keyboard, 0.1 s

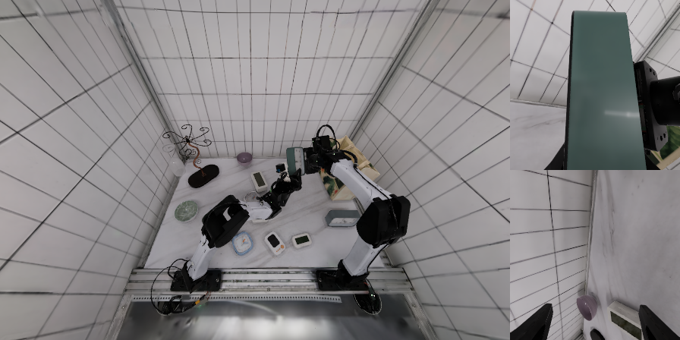R 277 576 557, -4 72 69, 10 69 -71, 82. L 201 566 478, 50 -10 86, 69 -56 -46, 42. Camera 800, 0 76 65, 100 0 0

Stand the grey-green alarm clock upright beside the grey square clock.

R> z10 L> a3 f4 w3 x42
